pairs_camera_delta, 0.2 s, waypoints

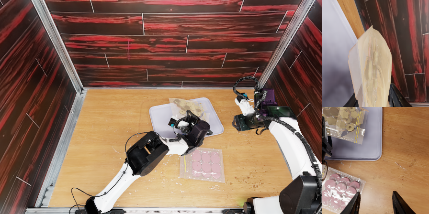R 343 70 830, -12 19 98, 97 -19 15, 45. L 138 42 999, -13 -65 75, 29 -75 -60, 36. Camera 899, 0 -63 -78

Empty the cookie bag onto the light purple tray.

R: position x=+0 y=+0 z=+0 rotation rx=+0.0 ry=+0.1 rz=+0.1 grip=+1 | L: position x=-22 y=+23 z=-27 rotation rx=-1.6 ry=-2.6 rz=+0.8 grip=-5
